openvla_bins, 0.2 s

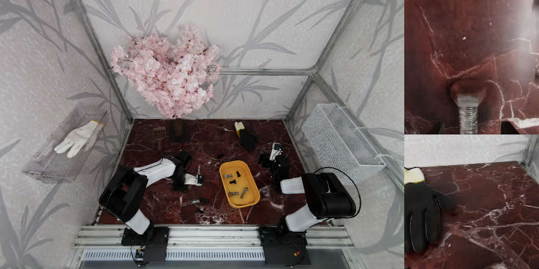R 380 108 922, 16 -50 85, 99 12 -12, 92. L -96 275 868, 15 64 75, -2 77 -64, 42. Camera 880, 1 -63 -77

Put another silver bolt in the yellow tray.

128 128 128 128 128 128 255 129 129 131 128 128 128 121
